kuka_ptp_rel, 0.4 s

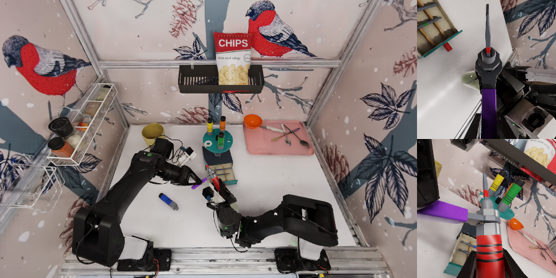R joints 76 103 37 64 66 -29, 244 21 168, 98 17 -2, 16 -84 52, 26. L joints -16 79 64 -58 56 0, 227 100 209, -6 -83 -55, -38 -49 78, 15. Camera -131 57 885, 65 0 -76, 0 -100 0

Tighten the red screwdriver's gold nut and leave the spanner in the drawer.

R: PTP_REL {A1 1.06, A2 0.63, A3 1.23, A4 -0.75, A5 1.16, A6 0.15}
R: GRIP(0.0)
L: PTP_REL {A1 -0.04, A2 -0.13, A3 0.02, A4 0.08, A5 -0.22, A6 -0.05}
L: GRIP(0.0)
